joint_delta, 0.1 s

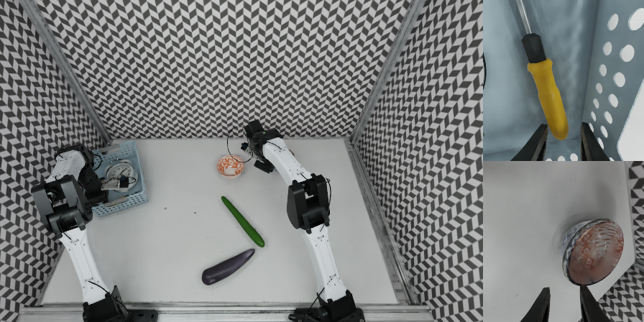R joints 22 140 133 -67 23 -37, 523 -171 96, 37 -29 -88, 73 -50 47, 32. L joints 23 138 117 -81 0 91, 383 468 29, -19 -8 -98, -91 -36 20, 31. Camera -110 -52 895, 63 0 -78, -1 -100 -1

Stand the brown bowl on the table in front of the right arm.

R490542513530504507499 L500402502459500500501
